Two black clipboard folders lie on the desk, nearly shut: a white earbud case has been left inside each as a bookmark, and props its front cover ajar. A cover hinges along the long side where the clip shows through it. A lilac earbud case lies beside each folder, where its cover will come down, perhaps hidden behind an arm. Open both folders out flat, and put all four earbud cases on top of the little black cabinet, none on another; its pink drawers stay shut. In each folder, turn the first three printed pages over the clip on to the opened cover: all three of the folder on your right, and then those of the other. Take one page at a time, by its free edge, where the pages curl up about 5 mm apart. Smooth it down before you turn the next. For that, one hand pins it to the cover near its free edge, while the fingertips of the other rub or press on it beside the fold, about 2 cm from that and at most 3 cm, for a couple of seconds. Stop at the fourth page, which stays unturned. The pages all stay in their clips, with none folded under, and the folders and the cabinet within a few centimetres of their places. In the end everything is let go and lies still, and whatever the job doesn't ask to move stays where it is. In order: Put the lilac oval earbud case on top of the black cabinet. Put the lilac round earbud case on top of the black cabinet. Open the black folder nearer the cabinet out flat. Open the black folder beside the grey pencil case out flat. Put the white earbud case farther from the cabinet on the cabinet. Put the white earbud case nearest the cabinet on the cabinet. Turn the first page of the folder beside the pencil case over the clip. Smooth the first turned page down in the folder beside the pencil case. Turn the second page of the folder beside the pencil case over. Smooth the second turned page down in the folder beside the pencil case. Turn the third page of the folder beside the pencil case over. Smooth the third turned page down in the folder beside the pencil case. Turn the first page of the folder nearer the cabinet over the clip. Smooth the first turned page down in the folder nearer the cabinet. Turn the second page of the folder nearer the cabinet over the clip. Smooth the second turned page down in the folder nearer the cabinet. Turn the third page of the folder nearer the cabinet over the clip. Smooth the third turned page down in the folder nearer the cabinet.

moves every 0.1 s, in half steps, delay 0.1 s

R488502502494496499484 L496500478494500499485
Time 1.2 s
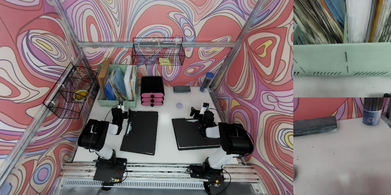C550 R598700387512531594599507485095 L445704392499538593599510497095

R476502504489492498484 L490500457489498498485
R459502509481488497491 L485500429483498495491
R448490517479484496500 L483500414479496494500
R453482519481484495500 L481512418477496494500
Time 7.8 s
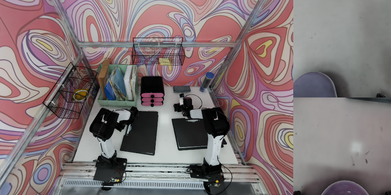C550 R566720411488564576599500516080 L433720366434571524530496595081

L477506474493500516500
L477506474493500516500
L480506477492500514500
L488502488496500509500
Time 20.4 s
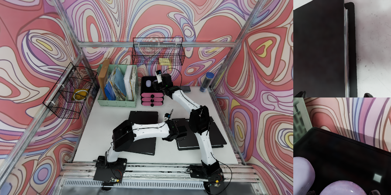C550 R514671434462544582591500542051 L513695344476577559590540484057

L465514498506498523500
L465516498507500525500
L465518496507500525500
L465522496505500526500
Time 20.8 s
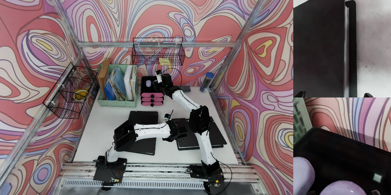C550 R514671434462544582591500542051 L513697344474576559590542486057

L462524495505500526500
L463520497505500526500
L465514496506502523500
L467508496506502521500
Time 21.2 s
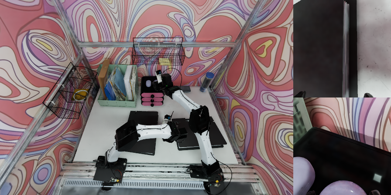C550 R514671434462544582591500542051 L513700344472575559589544486057

L467506496506502521500
L467504496506502521500
L465504498504500522500
L469504497504500520500
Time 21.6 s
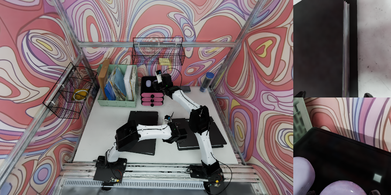C550 R514671434462544582591500542051 L512700343471574560588546487057

L473500499501500516500
L481498497500500510500
L489496498
L496498499
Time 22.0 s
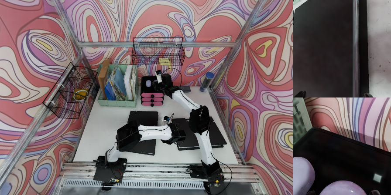C550 R514671434462544582591500542051 L509701343466571561584552487057

hold
hold
hold
R500494498500498500514 L498522500
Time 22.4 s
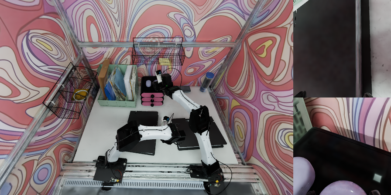C550 R514671434462544582591500542051 L508700343465571561584553487057

R502488498500498500512 L494544501
R504484489500500500508 L478550504
R511484480 L469542510501502494500
R519484460 L466510514502502489500
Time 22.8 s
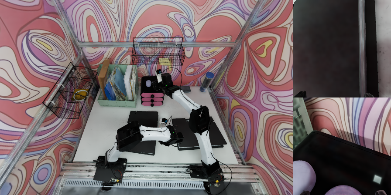C550 R514669434462543582591500542062 L503708342461570560581557486057

R526476442 L469472518503502485500
R535452425 L482428522505500481500
R539440414507498503500 L482408522505502485500
R529442438509498504500 L487428517504502491500
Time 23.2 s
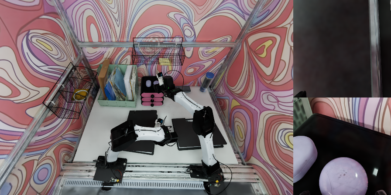C550 R518671425463548580591500542062 L497704343465571560583553486057

R529448438509500504500 L480430514
R531456434509500504500 L474428515
R537472422 L470422514
R540464418506500501500 L462414515
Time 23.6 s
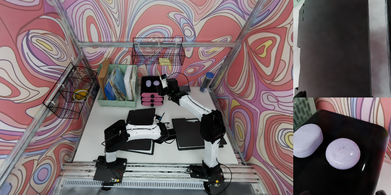C550 R523669415463547580591500542062 L494696344465571561583553486057

R540456420509498503500 L456412516501500496500
R546462415508498501500 L452414517
R533468437506500499500 L464432515
R542478442505500493500 L456438514498500490500
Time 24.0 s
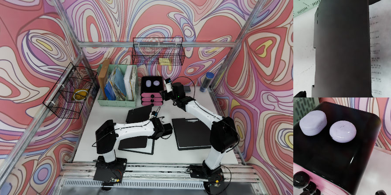C550 R528666404463546580591500542062 L488687345465572560584552486057

R552492440502500487500 L448440513495500485500
R568506425497500482500 L433434512493498481500
R555502441498500486500 L448452505493500485500
R561502444497502482500 L453468496487502482500
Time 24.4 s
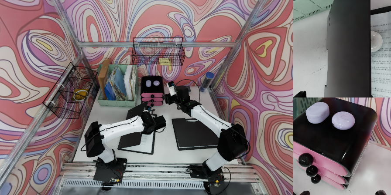C550 R533664395463547580590496544062 L479677348469574560588547488057

R569514441494502477500 L452482494482502479500
R581528429491502471500 L442480492479500471500
R567522443492504477500 L462480493485502474500
R567520443493502475500 L470484489485504472500
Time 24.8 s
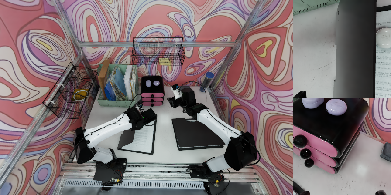C550 R542664387468551580589488544062 L467672348474580553592537490057

R570526439491502473500 L470490489483506471500
R584534426488502468500 L455490490480504465500
R566524439491504475500 L472486493486506470500
R566524439491502475500 L475488486486510470500
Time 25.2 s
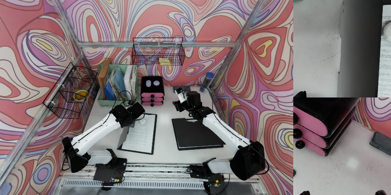C550 R550665381474555579588480544062 L459671347480586546596528491057

R570532435489502472500 L473492485484514468500
R582538424486502468500 L454488484483510464500
R564530438489502473500 L475486486490512469500
R564530438489502473500 L489488486493518473500
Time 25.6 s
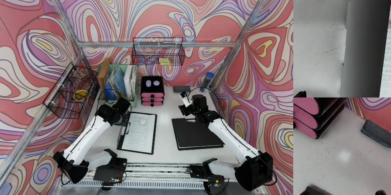C550 R560667372481560578585470543062 L447669344489592538599514494057

R568536435487502472500 L496490489493520475500
R582542422486502468500 L482488493495514472500
R564532436488502476500 L493486495500516478500
R562532436487500474500 L512484500505518481500
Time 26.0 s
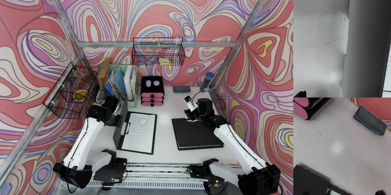C550 R568668366488563577582462543062 L443670342496595531599507493057

R563536434487500472500 L525484506509518484500
R576544423484502468500 L524482510512514486500
R559538435488500476500 L521482513512510488500
R557536435487500474500 L517482513512508490500
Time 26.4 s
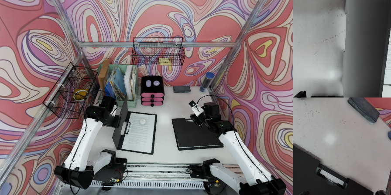C550 R577670359496566575577454544062 L443670340500596529599504487057

R561540432485500472500 L515482514513506492500
R573542422482500469500 L509484515511502494500
R555536435486500476500 L507488515509500496500
R553538436486498476500 L502490512506500497500
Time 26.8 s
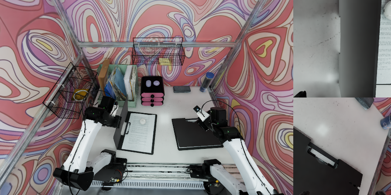C550 R588671350507567574572445543062 L445669341505595532599500484057

R555544431483498475500 L499494508
R567546421483498471500 L499496504
R548538437484496478500
R540540438484494478500
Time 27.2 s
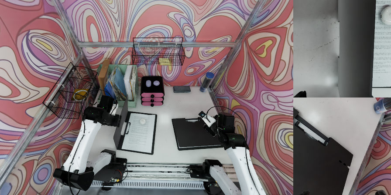C550 R597673343516568572566439543062 L445668342506594534599500484057

R541542436482492479500
R552548426482494477500
R536540439485492482500
R526544442485486484500
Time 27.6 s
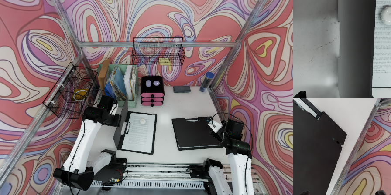C550 R608675333529567568559432542062 L445668342506594534599500484057

R524552443485484482500
R534560439483488483500
R519572448485482486500
R503576463488476492500
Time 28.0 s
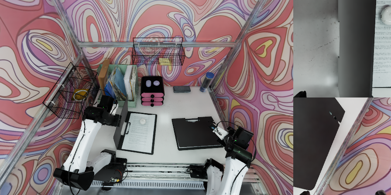C550 R616680325536567564553428546062 L445668342506594534599500484057

R491576473493474495500
R487562484497474496500
R484538493499478496500
R484534499502482498500
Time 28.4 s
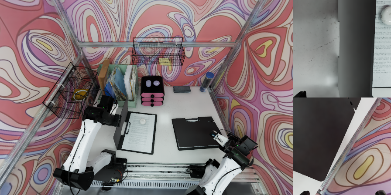C550 R618689320535569563548429551062 L445668342506594534599500484057

R482534499502484500500
R481542497501488504500
R483540495501490504500
R483536497501492504500
